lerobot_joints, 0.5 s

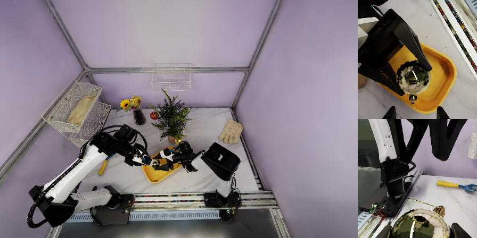R joints 44 104 32 70 -60 -1, 159 68 164, -26 96 -2, 96 26 0, 55. L joints -34 68 72 -75 27 81, 150 109 235, -2 -53 -85, -86 44 -26, 36. Camera -130 -55 899, 64 -1 -77, -2 -100 0
{"right_j1.pos": 44.0, "right_j2.pos": 103.9, "right_j3.pos": 32.3, "right_j4.pos": 70.5, "right_j5.pos": -60.1, "right_j6.pos": -1.0, "right_grip.pos": 60, "left_j1.pos": -34.4, "left_j2.pos": 68.3, "left_j3.pos": 72.2, "left_j4.pos": -75.1, "left_j5.pos": 27.2, "left_j6.pos": 81.5, "left_grip.pos": 39}

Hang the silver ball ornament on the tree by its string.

{"right_j1.pos": 44.5, "right_j2.pos": 104.2, "right_j3.pos": 33.5, "right_j4.pos": 74.8, "right_j5.pos": -61.8, "right_j6.pos": 0.2, "right_grip.pos": 57, "left_j1.pos": -34.4, "left_j2.pos": 68.3, "left_j3.pos": 72.2, "left_j4.pos": -75.1, "left_j5.pos": 27.2, "left_j6.pos": 81.4, "left_grip.pos": 38}
